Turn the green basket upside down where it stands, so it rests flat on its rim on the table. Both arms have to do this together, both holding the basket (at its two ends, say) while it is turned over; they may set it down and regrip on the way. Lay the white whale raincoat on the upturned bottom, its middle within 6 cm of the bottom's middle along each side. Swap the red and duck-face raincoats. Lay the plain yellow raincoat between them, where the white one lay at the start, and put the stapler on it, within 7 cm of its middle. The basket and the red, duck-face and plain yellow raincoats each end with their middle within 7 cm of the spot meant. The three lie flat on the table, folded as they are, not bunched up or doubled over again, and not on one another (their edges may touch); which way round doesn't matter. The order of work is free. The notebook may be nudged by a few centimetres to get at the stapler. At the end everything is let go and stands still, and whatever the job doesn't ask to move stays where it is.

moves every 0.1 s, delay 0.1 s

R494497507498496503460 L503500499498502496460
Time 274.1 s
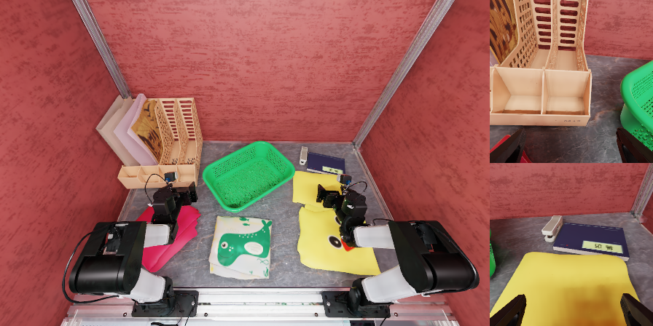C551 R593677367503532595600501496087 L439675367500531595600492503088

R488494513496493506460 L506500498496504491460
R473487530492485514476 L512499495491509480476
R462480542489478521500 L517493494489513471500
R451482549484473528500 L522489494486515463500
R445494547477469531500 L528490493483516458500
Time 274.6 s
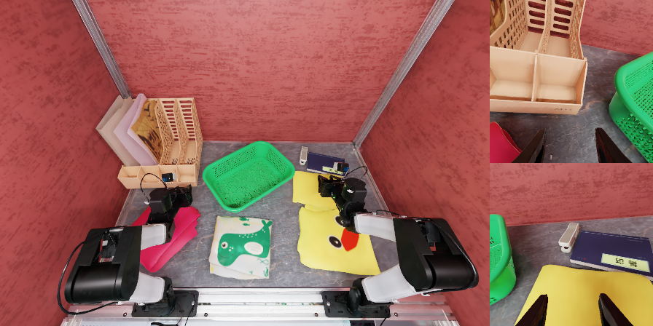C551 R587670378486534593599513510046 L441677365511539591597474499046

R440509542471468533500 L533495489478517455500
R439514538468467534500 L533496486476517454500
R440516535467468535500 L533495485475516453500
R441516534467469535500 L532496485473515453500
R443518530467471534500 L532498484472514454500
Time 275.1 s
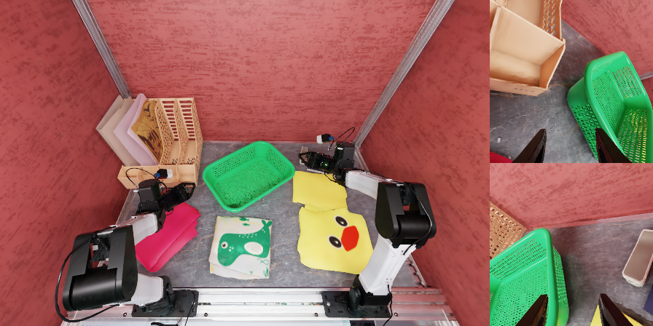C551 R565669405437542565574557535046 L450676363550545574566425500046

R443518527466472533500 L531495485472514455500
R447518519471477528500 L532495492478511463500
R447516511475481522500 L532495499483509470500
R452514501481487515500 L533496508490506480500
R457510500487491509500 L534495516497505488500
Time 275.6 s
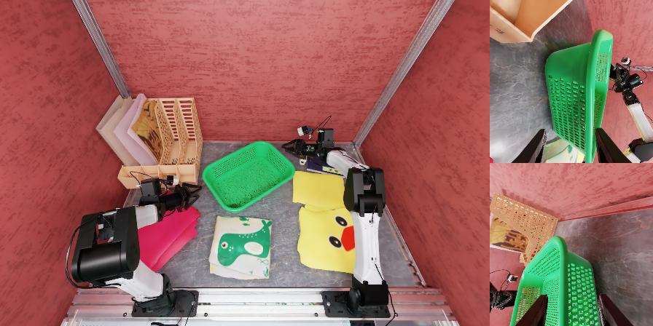C551 R547676419413533536544585529046 L460680360574538556530408523046

R469507498492495505500 L527492519502503493500
R478505500495497503500 L518491519504502496500
R489505500496499503500 L507490516504500498500
R494505501498499502500 L502491512504499500500
R498505501 L501492509504499500500
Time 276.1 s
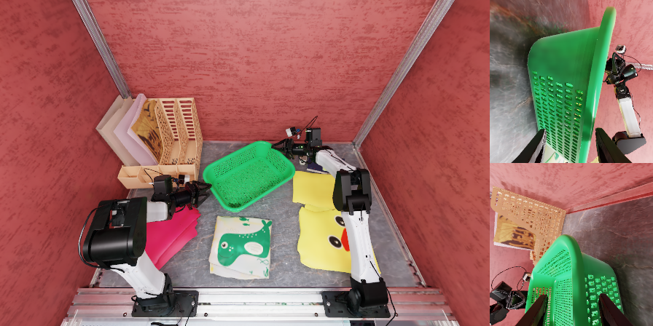C551 R538677419410531531540588525046 L467680363578534553525406524046

R498505501 L501494507503500500500
R499504501 L501494506503500500500
R498504501 L502495505
R498503501 L501495505
R499500500 L501496504
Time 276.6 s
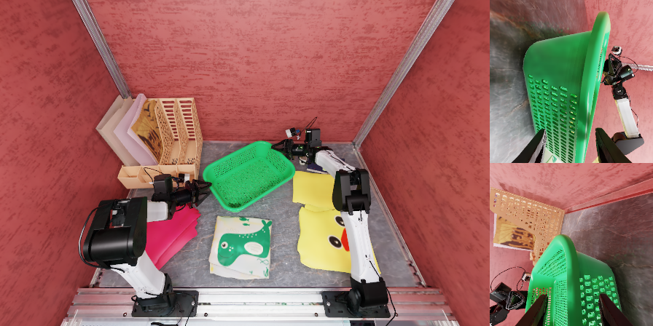C551 R538678419410532531540589524046 L468679364577533554525406522046

R499498500 L500498503
R500496500
R499497500
R500498500
hold
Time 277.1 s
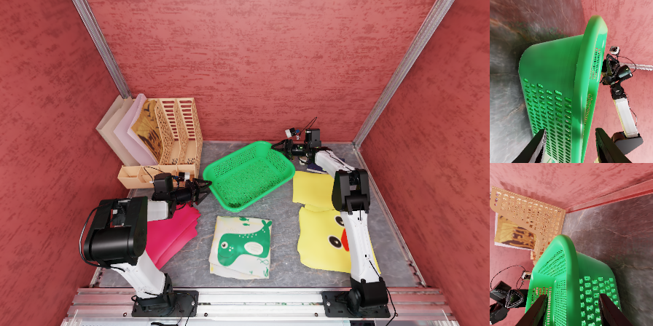C551 R538678419410531530539589525046 L468678365577533554525405521046

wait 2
R501500500499500500495 L500500500500500500495
R501499500500500500495 L501499501500501500495
R503499500499501500490 L502498501500501500490
R503500499499501500490 L503498501500501500490
R503500499499501500490 L503500500499501500490
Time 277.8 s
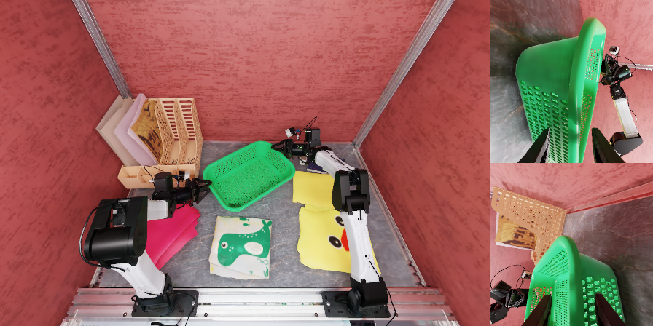C551 R537678419410530530538589526033 L468677366578532554525405520034

R503500498499501500490 L502501499499501500490
R502494498502500499490 L501496499500501501490
R502489498504499499490 L500492498502501502490
R502474498509496500490 L500480498507503505490
R502461498513494502491 L500467498513505507490
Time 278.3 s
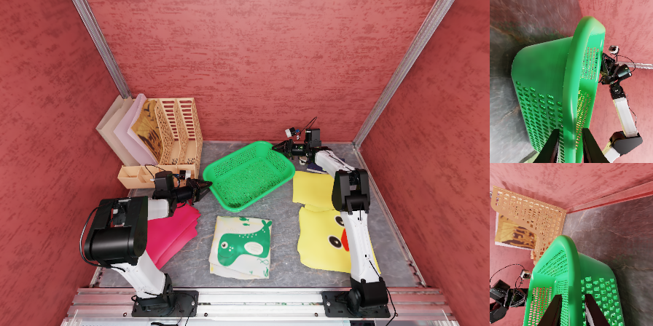C551 R538678419410530530538588527018 L469677366578532554526405520018

R503450497518492506492 L500457498522507509492
R503443495523490509494 L501454497528508510494
R503443494526490510495 L501458498532510509495
R504444493528492510495 L501459498536511509495
R506445491529493510505 L501460499538512508495
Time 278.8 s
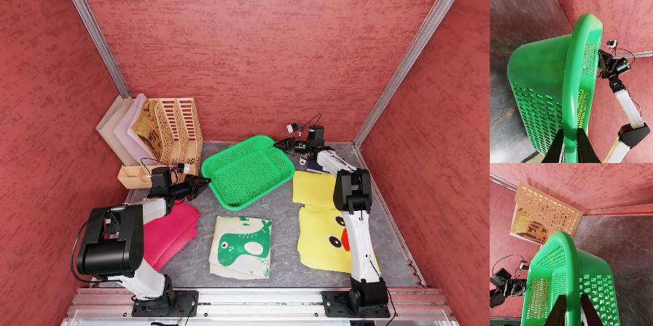C551 R538670419405517526528586544012 L468669367577530556537407499010

R506445489530494509500 L502459498540513507505
R507445486531495508500 L501460498542513506500
R507447485532497508500 L500463499542512506500
R509446481535498506500 L498466501543511509500
R510446477537499505500 L497466503546510511500
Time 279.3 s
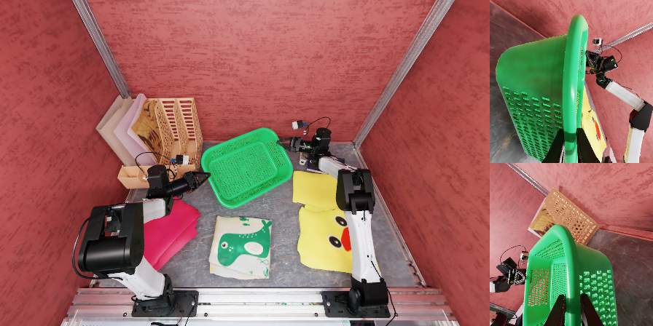C551 R541663417403502526518576563012 L468661369581516556540415467009

R512450472540499500500 L495467507549510516500
R512453470543499496500 L492467513552509519500
R510455473544500491500 L489466522551508523500
R506458478543501487500 L486467529550506525500
R503464485539503484500 L485471532544503525500
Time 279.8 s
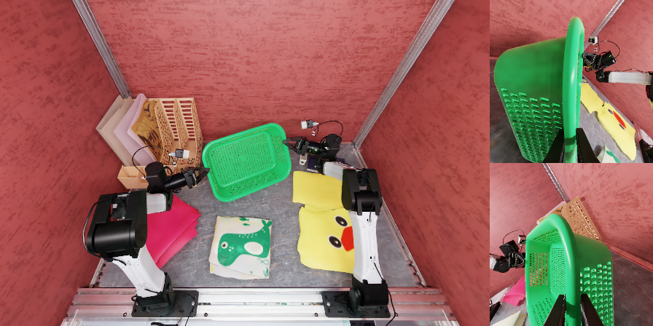C551 R547653410403494525520542588012 L467655375587505549544449426009

R501471491533504483500 L484479533538501524500
R499481494528506481500 L484489534532499523500
R499489495525508479500 L486496534527499523500
R501496492524512476500 L488504534527500526500
R501500490525515473500 L489508533528500529500
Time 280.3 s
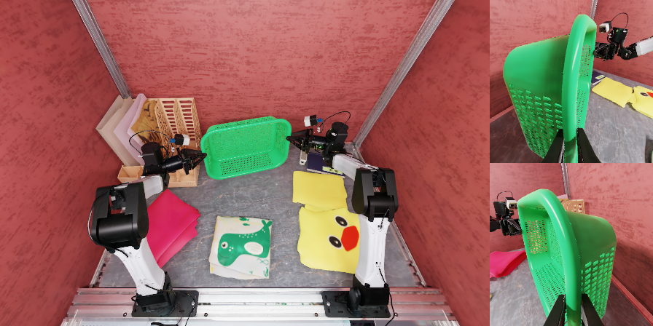C551 R548647408404504529529508595012 L464648387588507547548489413010

R502508483527520469500 L491516526531501533500
R503514479529523467500 L493524518532501537500
R506527472531524466500 L494540504534503540500
R508535470534522465500 L496550494537504543500
R509546470540512462500 L498558483543507545500
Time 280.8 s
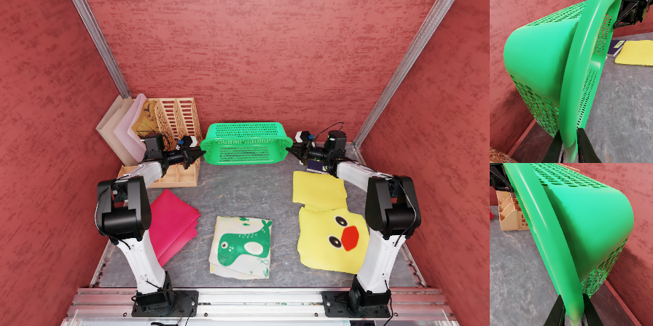C551 R548659396420527554545466583012 L461657394583525550539539416011

R509549471545502459500 L499566474545510547500
R508543476546494458500 L499558473545512544500
R507550476541490458500 L500549475543513541500
R503543480537488461500 L498543480536511534500
R500540482533486465500 L497539482530510530500
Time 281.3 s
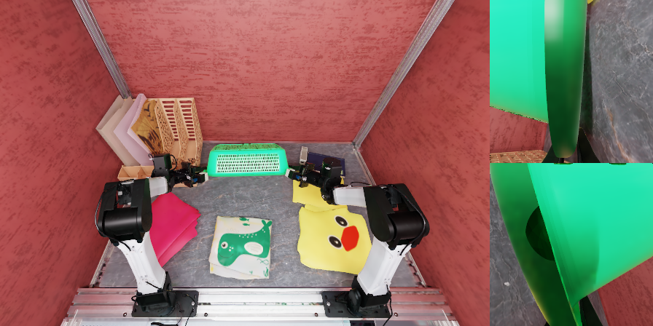C551 R551676386430532564517420558010 L462678385576536554503581442009

R499530487526489473505 L498531486522507522500
R499522489521491479500 L499527489517505516500
R499515491513494486500 L500519493511503510500
R498510493508496490500 L500513495507502507500
R498507494504498494500 L500509496504501505500
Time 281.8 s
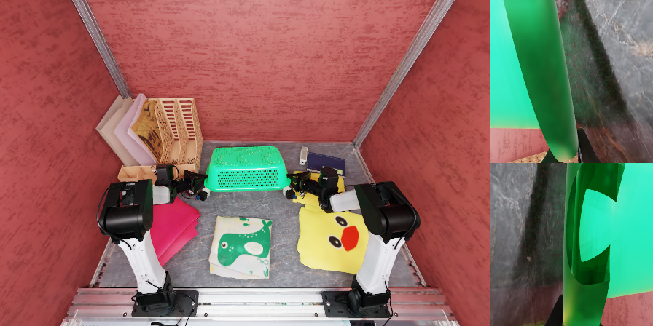C551 R551685383431533564488407536010 L461686382572538558482591463010

R498505494503498495500 L500508495502501504500
R498505494502499496500 L500507495502501503500
R498505494502499496500 L500507495501501503500
R499504495502499497500 L501506495
R499502496 L501505496
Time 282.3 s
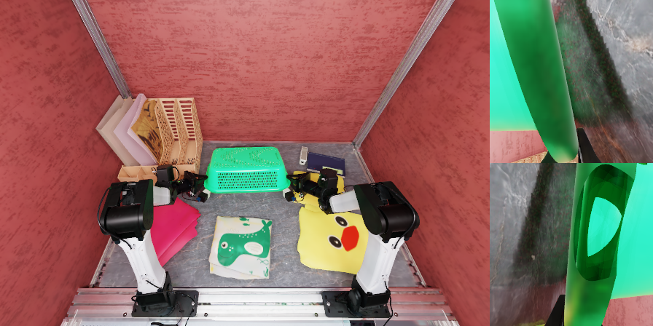C551 R551686383432534565484407533011 L461687382571538559479592466010

R499501497 L501504497
R499500498 L501503497
L501503497
L501502497
L501502498
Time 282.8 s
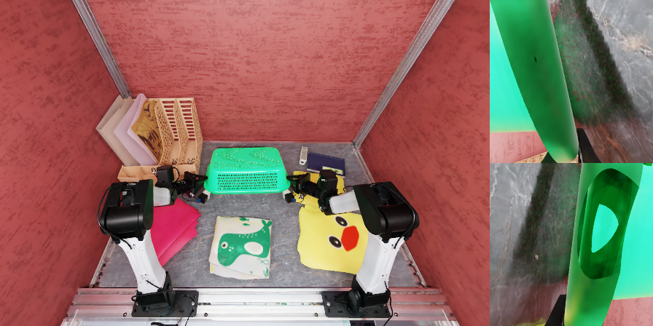C551 R551687382432534565482407531011 L461687381571539559477592467010

L501502498
L501502498
L501502498
L501502498
L501502498
L501502498
L501502498
L501501498
L501501498
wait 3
L501501499499500499537
L501501499499500499537
L502498500501501499523
L503492503504502499500
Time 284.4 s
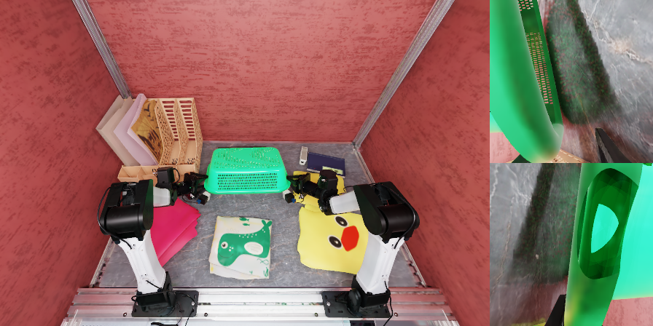C551 R551687382432535565482407531011 L460690380569542558477590462046

L503492503504502499500
L503492503504502499500
L503492503504502499500
L502492503504502499500
L498491498504502498500
L493490494503501498500
L485483487502499497500
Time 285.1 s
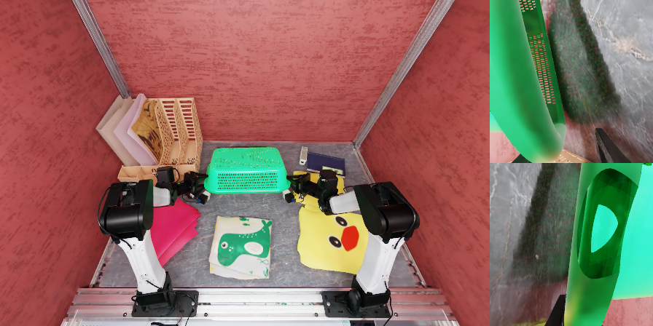C551 R551686382432535565483407532011 L461689380570540559478591464046

L476477481502497496500
R499501500 L470467479498493497500
R501503501502500498500 L464463482494489499500
R503506501504501496500 L459473483484483499500
R504509500506501494500 L457488481474479498500
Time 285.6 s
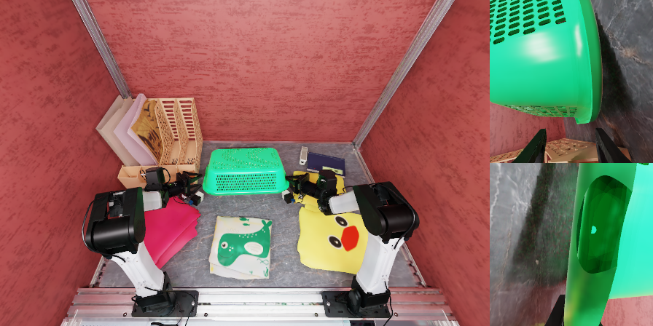C551 R550686381431534564483407532011 L455676373571536561484592464046

R505512500508501492500 L454504480464472497500
R505515501509502490500 L450511481459467497500
R506517502509502489500 L447513479457464498500
R507521502508503489500 L444513476456464499500
R508523502506503490500 L442513473455463500500
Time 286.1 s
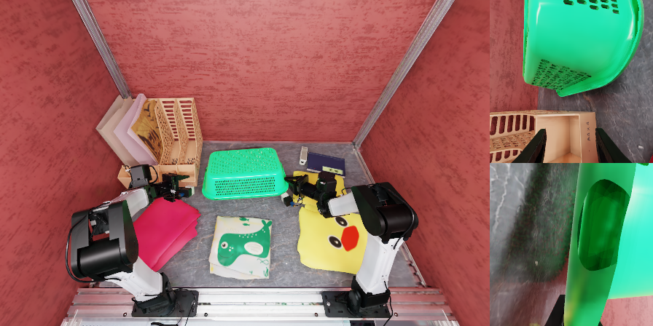C551 R549686380431532565477405522011 L442676367557557559506569428046

R509525502503504491500 L443513470454464501500
R510524502501504492500 L444513466453464502500
R510523502500504493500 L445516463452465503500
R510523502499505494500 L445521458450465503500
R510523502498505494500 L445524454448465503500
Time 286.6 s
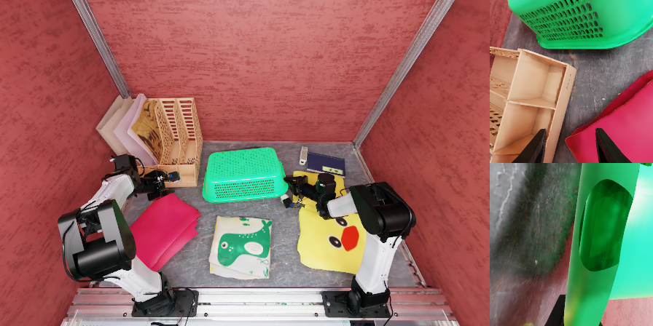C551 R549686380431531566474405517011 L427675364540579547534535413046

R510523502498505494500 L445520451448466505500
R509520502498504495500 L445516449448467506500
R507514502498504496500 L447513448450470507500
R506509501498503498500 L449511446450472507500
R505505501498502499500 L459508448457478507500
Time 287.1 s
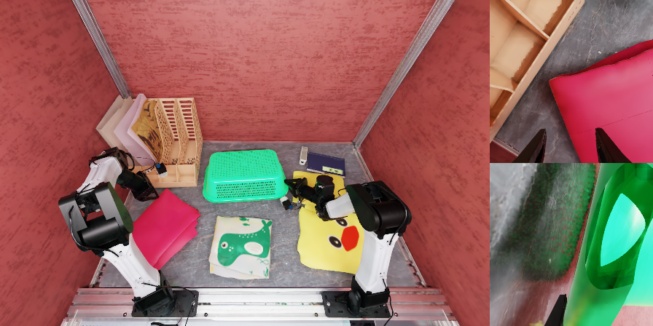C551 R550691380434533567471406518011 L410680357527595514565493424046

R504504501 L467505452464483506500
R503503501 L479500458474489505500
R501502500 L484497466482494504500
L487497472487497504500
L487498476489498504500
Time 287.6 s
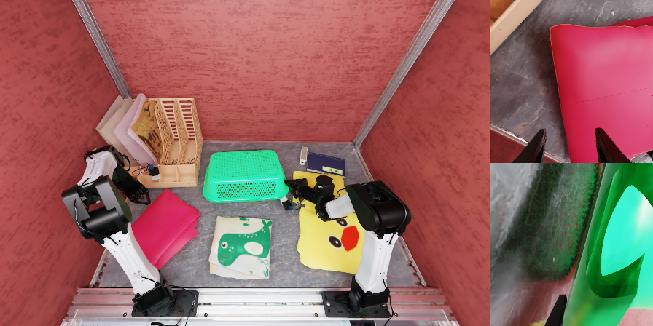C551 R550692380435534567469407518011 L403683350524597492576476440046

L486498479490498504500
L486498480491499504500
L488499483492499503500
L492500487494500502500
L496501492496500501500
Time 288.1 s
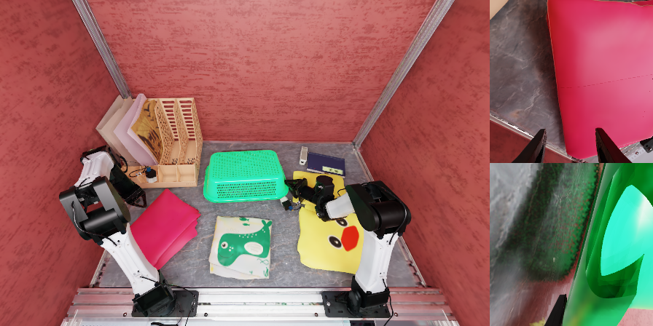C551 R550692380435534567469407518011 L401682346522596486578474443046

L499501497
hold
hold
hold
hold
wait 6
